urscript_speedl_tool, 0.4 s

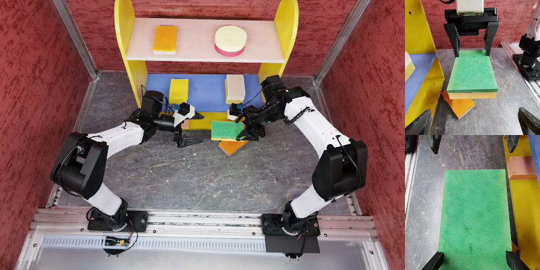R 141 726 466, -64 77 1, 2 1 100, 56. L 6 717 468, 98 22 -3, -3 1 -100, 91. Camera 923, 2 85 53, 100 -2 0

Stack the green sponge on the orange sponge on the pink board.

speedl(in_tool([0.000, 0.000, 0.000, 0.00, 0.00, 0.00]), a=5) # right
rq_move(126) # right
speedl(in_tool([0.014, -0.003, 0.067, -0.02, 0.00, -0.02]), a=5) # left
rq_move(0) # left
